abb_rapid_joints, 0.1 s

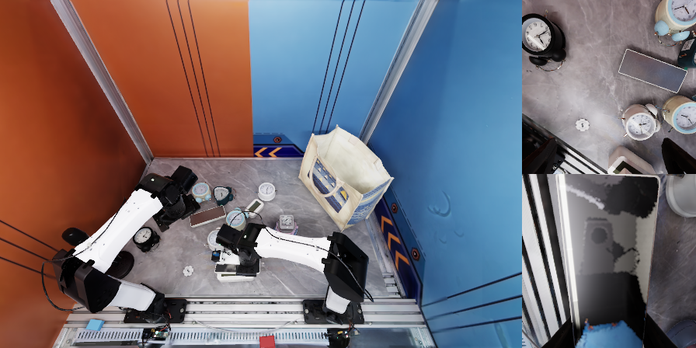R joints 66 97 72 -58 -1 -23, 132 -4 103, 4 11 -99, 100 -2 4, 58. L joints -24 84 83 -82 -13 -63, 259 231 211, 20 17 -97, 64 -77 0, 94. Camera -120 -59 901, 65 0 -76, 0 -100 0
T_ROB_R: MoveAbsJ [66.3,96.9,72.0,-58.3,-0.5,-23.4], vmax, fine, tool0;
T_ROB_R: g_MoveTo 57.8;
T_ROB_L: MoveAbsJ [-24.2,83.7,83.0,-82.1,-13.2,-63.0], vmax, fine, tool0;
T_ROB_L: g_MoveTo 93.7;

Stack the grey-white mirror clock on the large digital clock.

T_ROB_R: MoveAbsJ [69.2,94.6,69.3,-53.0,1.9,-14.7], vmax, fine, tool0;
T_ROB_R: g_MoveTo 17.4;
T_ROB_L: g_MoveTo 94.0;
